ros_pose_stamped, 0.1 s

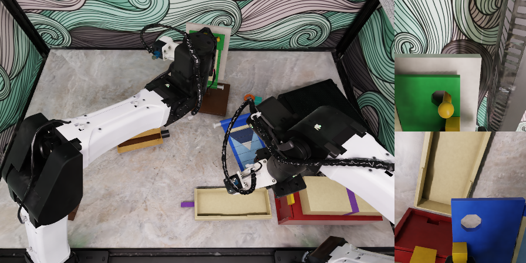R 177 -174 157, 2 2 -100, 95 31 2, 9. L 511 -33 276, 98 -17 -13, 13 -1 99, 25. Camera 11 -5 708, 47 -1 -88, 0 -100 1
right_pose: {position: {x: 0.1773, y: -0.1737, z: 0.1570}, orientation: {x: -0.588, y: -0.808, z: -0.014, w: 0.000}}
right_gripper: {position: 0.0094}
left_pose: {position: {x: 0.5107, y: -0.0330, z: 0.2762}, orientation: {x: 0.573, y: 0.488, z: 0.421, w: 0.506}}
left_gripper: {position: 0.0247}

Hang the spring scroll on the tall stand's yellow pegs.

right_pose: {position: {x: 0.1771, y: -0.1738, z: 0.1570}, orientation: {x: -0.588, y: -0.808, z: -0.013, w: 0.001}}
right_gripper: {position: 0.0000}
left_pose: {position: {x: 0.4860, y: -0.0309, z: 0.2795}, orientation: {x: 0.581, y: 0.487, z: 0.418, w: 0.501}}
left_gripper: {position: 0.0258}
